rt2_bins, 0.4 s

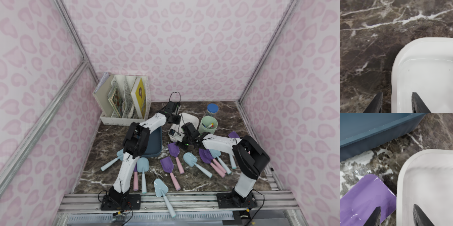R 329 -5 60, 38 49 -79, 89 -44 15, 37. L 510 -10 62, 49 -39 -78, -46 -87 15, 37. Camera -119 60 894, 64 -2 -77, -2 -100 1

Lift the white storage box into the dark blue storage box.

0 128 129 130 128 128 127 255 128 130 131 127 129 128 255
